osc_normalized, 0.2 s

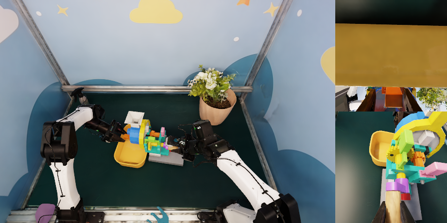R 255 -96 184, 28 72 -63, 96 -15 26, 21. L 367 162 94, -15 -83 -54, 99 -16 -2, 41. Camera -117 -63 898, 63 0 -77, 0 -100 0

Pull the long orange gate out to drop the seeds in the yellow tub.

[0.000, 0.000, 0.000, 0.000, 0.000, 0.000, 1.00, -0.001, -0.025, -0.017, 0.001, -0.004, -0.005, 0.16]
